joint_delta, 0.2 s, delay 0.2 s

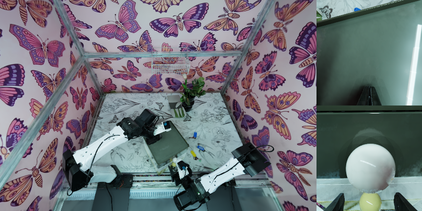R joints 114 82 34 -33 72 80, 57 -45 117, 84 44 -32, 46 -89 -1, 67. L joints -48 72 69 -54 16 26, 178 38 223, 14 -58 -81, -98 -21 -1, 0. Camera -153 47 902, 64 0 -77, -1 -100 -1

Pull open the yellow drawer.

R572624507467452685496 L501500498488501500500
